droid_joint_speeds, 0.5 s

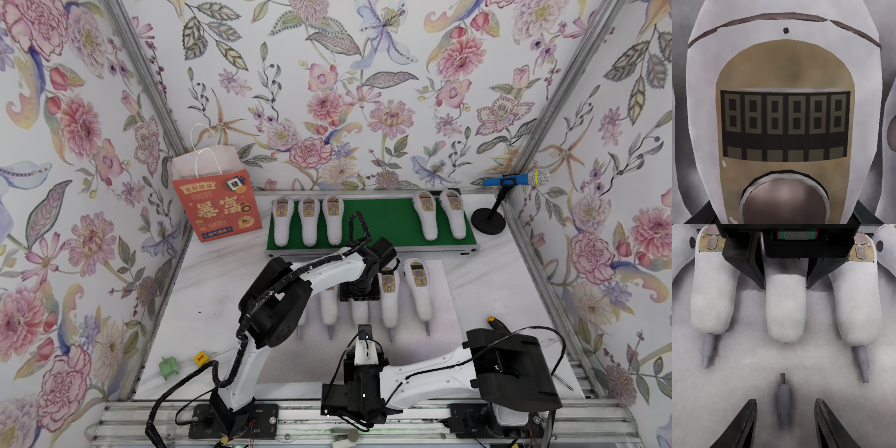R joints 88 105 56 -37 54 84, 146 0 48, 80 1 -60, 2 -100 2, 42. L joints -47 123 92 -53 -6 -48, 308 2 25, 15 -1 -99, 4 -100 1, 59. Camera -136 62 875, 64 1 -76, 0 -100 -1

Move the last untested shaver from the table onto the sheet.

[-0.03, -0.01, -0.20, 0.39, -0.02, -0.25, 0.55, 0.00, -0.05, 0.03, -0.01, -0.02, 0.00, 0.63]
